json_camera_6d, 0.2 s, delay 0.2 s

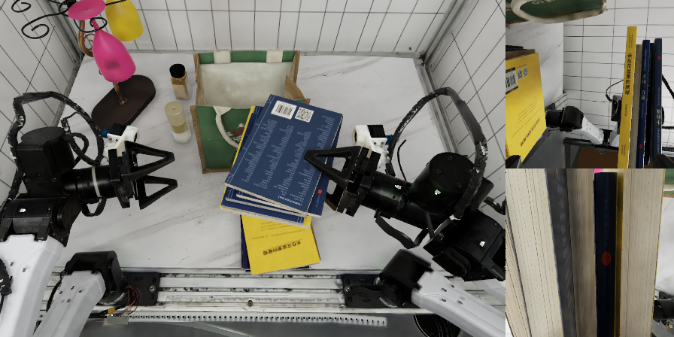R 93 -3 513, -90 -35 26, 5 51 86, 54. L -151 6 577, 95 -17 28, 16 -52 -84, 84. Camera 752, 0 -49 -87
{"right": {"position": [0.093, -0.003, 0.513], "rotation": [0.437, -0.783, 0.443, 0.046, 0.511, 0.858], "gripper": 0.054}, "left": {"position": [-0.151, 0.006, 0.577], "rotation": [-0.283, -0.838, 0.467, 0.155, -0.520, -0.840], "gripper": 0.084}}

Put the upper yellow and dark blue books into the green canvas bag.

{"right": {"position": [0.113, -0.060, 0.446], "rotation": [0.611, -0.693, 0.383, -0.173, 0.355, 0.919], "gripper": 0.032}, "left": {"position": [-0.160, -0.007, 0.566], "rotation": [-0.302, -0.835, 0.460, 0.121, -0.512, -0.850], "gripper": 0.084}}
